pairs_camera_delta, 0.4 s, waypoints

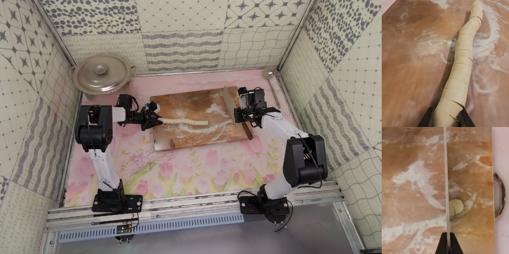R 222 -64 1018, -22 -9 97, 96 -18 20, 3. L -156 -33 1073, 84 7 54, 25 83 -49, 26. Camera 944, 2 -51 -86

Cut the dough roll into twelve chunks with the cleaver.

R: position x=+22 y=-11 z=+4 rotation rx=+2.3 ry=+4.8 rz=+2.4 grip=-3 | L: position x=+0 y=+0 z=+0 grip=-1
